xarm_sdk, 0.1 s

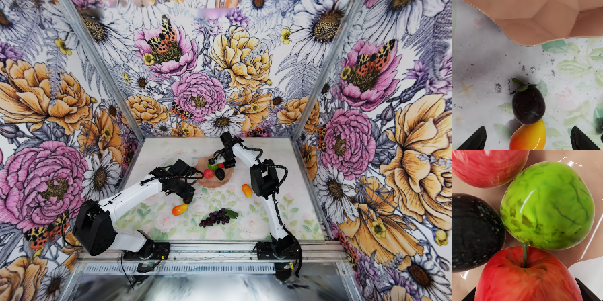R 469 -50 71, 24 25 -94, 87 36 32, 76. L 251 148 110, 23 -14 -96, -53 -85 -1, 81. Camera -131 -58 889, 65 0 -76, 0 -100 0
right.set_servo_cartesian([468.6, -49.8, 71.1, 160.9, -7.8, 115.1])
right.set_gripper_position(684)
left.set_servo_cartesian([250.6, 147.9, 109.9, -179.7, -15.5, -31.8])
left.set_gripper_position(734)

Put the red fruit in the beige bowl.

right.set_servo_cartesian([468.6, -50.0, 75.7, 160.7, -7.8, 115.1])
right.set_gripper_position(698)
left.set_servo_cartesian([249.0, 148.3, 59.1, -179.6, -14.7, -31.7])
left.set_gripper_position(732)
